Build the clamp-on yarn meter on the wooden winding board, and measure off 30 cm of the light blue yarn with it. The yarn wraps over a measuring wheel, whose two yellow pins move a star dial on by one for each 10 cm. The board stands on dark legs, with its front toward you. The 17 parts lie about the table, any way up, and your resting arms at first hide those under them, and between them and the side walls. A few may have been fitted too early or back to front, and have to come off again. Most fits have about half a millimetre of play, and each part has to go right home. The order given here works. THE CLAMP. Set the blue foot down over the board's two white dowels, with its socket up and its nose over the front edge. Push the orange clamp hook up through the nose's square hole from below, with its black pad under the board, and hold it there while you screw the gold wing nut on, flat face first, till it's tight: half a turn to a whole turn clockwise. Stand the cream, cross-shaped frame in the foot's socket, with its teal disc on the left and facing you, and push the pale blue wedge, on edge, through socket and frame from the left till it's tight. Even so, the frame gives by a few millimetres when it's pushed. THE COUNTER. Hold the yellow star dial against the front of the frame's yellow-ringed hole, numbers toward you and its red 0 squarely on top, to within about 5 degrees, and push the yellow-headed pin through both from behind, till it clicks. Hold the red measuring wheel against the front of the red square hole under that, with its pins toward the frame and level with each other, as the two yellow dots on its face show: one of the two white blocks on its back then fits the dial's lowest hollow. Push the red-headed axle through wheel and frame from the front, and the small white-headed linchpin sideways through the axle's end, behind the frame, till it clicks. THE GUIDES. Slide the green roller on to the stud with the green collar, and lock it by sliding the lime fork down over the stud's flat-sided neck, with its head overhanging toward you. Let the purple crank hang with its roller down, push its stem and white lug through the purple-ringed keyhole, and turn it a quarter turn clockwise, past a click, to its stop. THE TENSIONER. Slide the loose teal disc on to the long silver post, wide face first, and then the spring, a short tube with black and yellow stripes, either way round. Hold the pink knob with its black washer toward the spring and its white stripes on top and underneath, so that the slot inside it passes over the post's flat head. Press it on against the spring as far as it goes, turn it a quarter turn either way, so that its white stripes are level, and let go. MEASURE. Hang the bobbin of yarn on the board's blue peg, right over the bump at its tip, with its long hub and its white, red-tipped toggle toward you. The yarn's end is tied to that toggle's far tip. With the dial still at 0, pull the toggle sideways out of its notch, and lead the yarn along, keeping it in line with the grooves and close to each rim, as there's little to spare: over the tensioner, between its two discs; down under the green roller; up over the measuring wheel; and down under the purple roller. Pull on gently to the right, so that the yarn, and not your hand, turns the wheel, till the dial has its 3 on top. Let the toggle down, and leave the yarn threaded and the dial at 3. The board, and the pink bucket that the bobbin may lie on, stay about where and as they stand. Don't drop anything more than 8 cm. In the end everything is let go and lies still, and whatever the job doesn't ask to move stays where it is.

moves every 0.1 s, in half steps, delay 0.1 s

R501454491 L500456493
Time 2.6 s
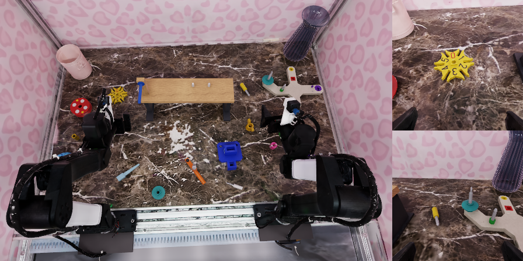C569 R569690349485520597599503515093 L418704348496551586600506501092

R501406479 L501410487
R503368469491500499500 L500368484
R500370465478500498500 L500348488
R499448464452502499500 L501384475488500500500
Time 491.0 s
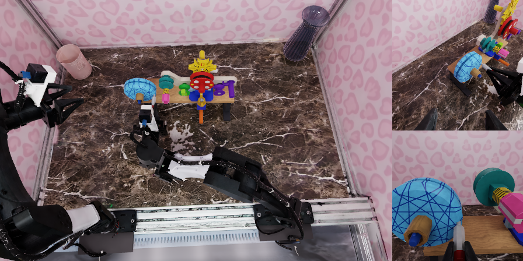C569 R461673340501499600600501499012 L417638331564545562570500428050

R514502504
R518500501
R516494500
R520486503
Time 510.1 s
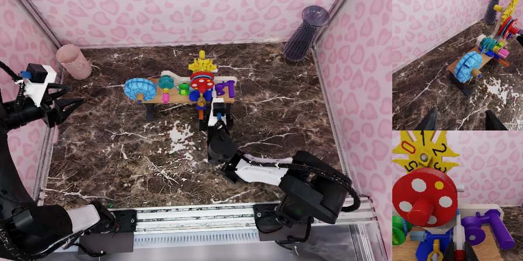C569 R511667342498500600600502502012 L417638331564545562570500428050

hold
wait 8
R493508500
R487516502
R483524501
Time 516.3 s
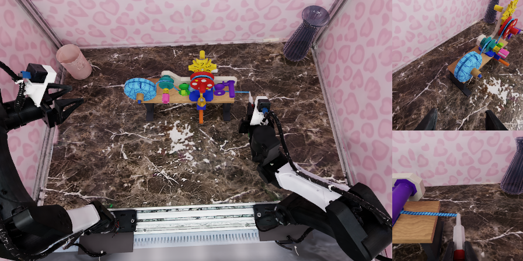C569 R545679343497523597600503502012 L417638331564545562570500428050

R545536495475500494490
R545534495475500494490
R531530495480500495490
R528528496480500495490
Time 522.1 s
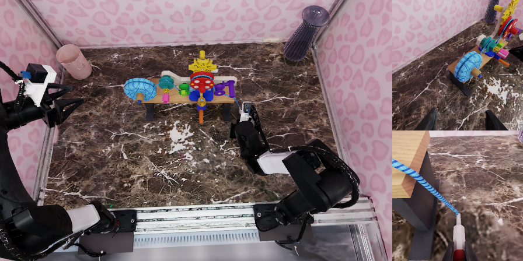C569 R540708346500547588600501499012 L417638331564545562570500428051

R494522487493498500490
R497518489494498499490
R501514491
R502512492
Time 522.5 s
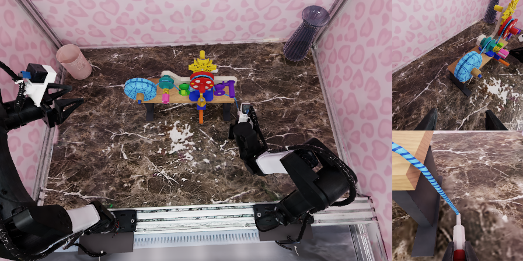C569 R539709345500548588600502499012 L417638331564545562570500428051

R502510492
R501508494
R500508496
R499504497
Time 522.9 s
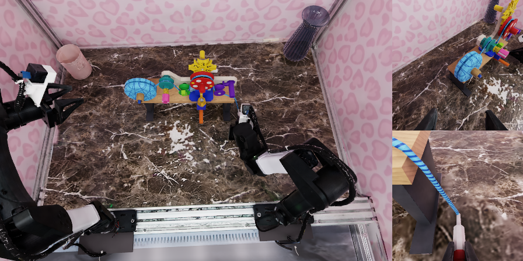C569 R540710344500549587600501499012 L417638331564545562570500428051

hold
hold
R497496501
R499496502
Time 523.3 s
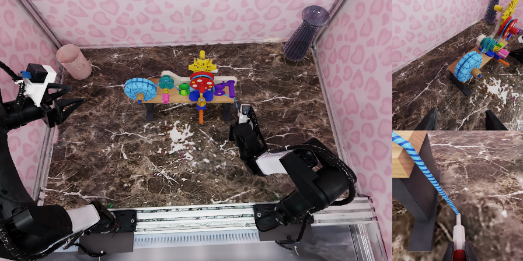C569 R539711344500550586600501500012 L417638331564545562570500428051

R499496502
R499496502
R499496502
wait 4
R499496502502500501525
R499496502502500501525
R499496502502500501519
R498496503
R498496503
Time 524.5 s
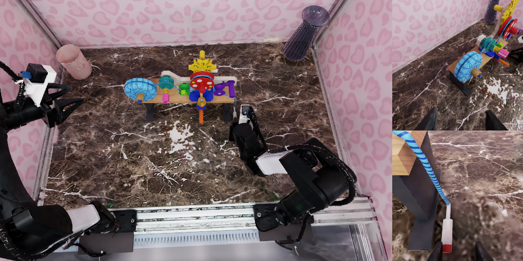C569 R540711344500550586600500500036 L417638331564545562570500428051

R498496503
R498496503
R498496503
R499484483
R500472462
R511448448
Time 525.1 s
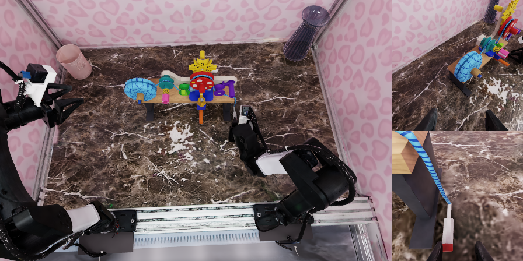C569 R539710341498551586600500502036 L417638331564545562570500428051

R522430448
R543416461498506499500
R558418467494506494500
R566422472489506491500
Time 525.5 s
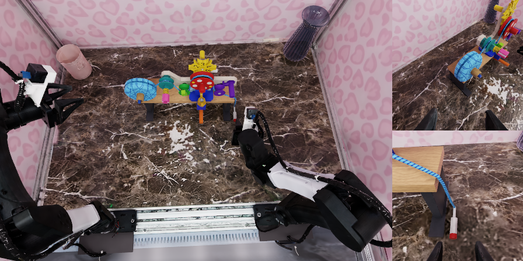C569 R541694335495544589600505503036 L417638331564545562570500428051

R563422477487504490500
R539454482486500489500
R521488485486498489500
R510518487483496490500
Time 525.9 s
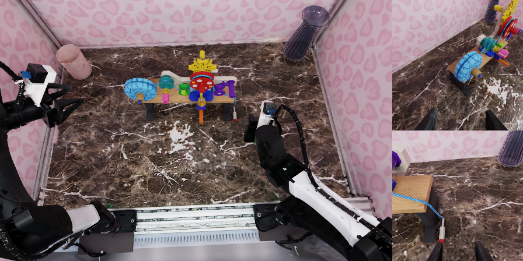C569 R549682334499545589600505499036 L417638331564545562570500428051

R505516491488498493500
R504502498493498496500
R502494501
R501490503
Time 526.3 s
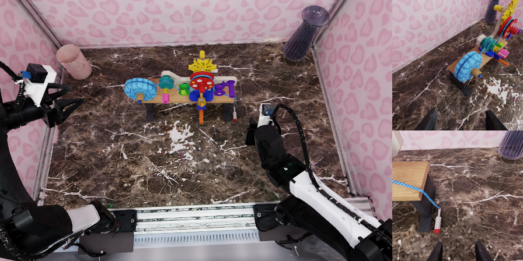C569 R549685332499551586600501501036 L417638331564545562570500428051

R500490504
R501494503
hold
hold
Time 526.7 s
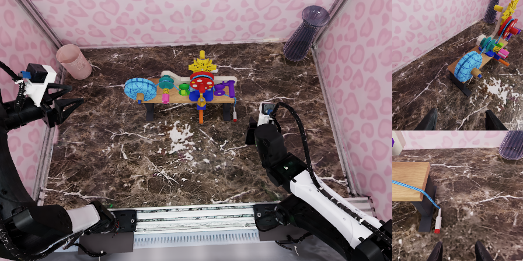C569 R549684333499551586600501501036 L417638331564545562570500428051

hold
hold
hold
hold
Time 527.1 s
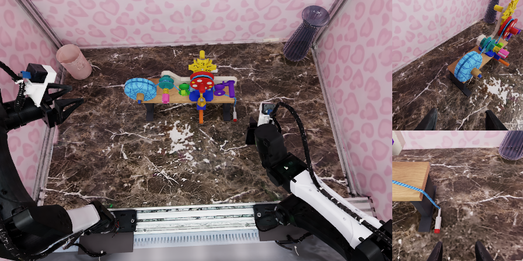C569 R549684333499551586600501501036 L417638331564545562570500428051

hold
hold
hold
hold
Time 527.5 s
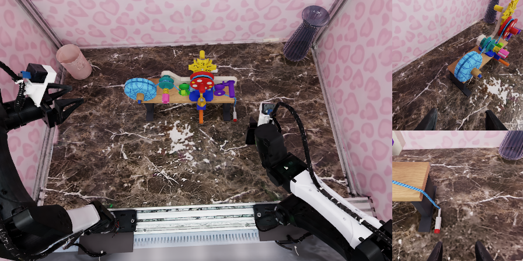C569 R549684333499551586600501501036 L417638331564545562570500428051

hold
hold
hold
hold
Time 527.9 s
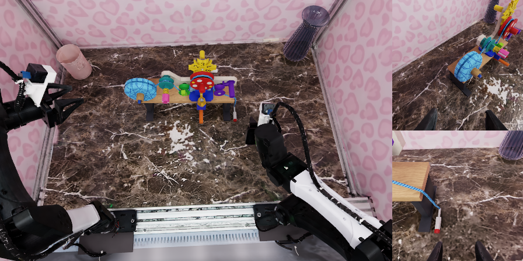C569 R549684333499551586600501501036 L417638331564545562570500428051

done
